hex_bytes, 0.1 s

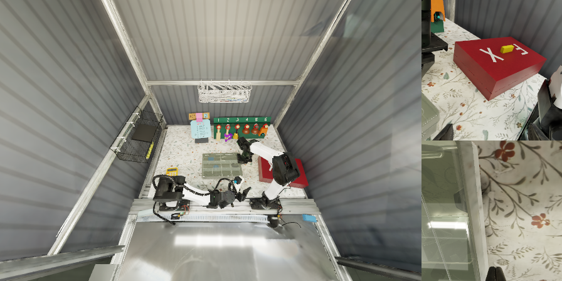R 226 839 423, -6 100 -2, 100 6 0, 0. L 194 732 226, 81 18 56, 59 -27 -76, 63. Camera 897, -1 79 61, 100 2 0

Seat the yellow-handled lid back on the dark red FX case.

80684A7987FD8677EFFFF80080080080080080056F
